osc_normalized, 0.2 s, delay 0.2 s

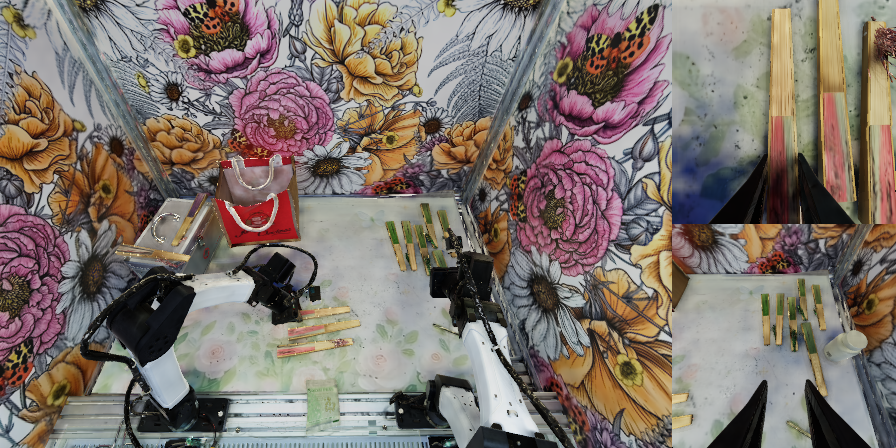R 293 -340 173, 78 0 -63, 0 -100 0, 39. L 251 47 15, 2 -45 -90, -99 -12 4, 29. Camera -134 -59 878, 65 -1 -76, -1 -100 0

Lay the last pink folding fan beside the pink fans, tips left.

[0.000, 0.000, 0.000, 0.000, 0.000, 0.000, 0.16, -0.003, -0.002, 0.001, -0.004, 0.002, -0.005, 0.16]
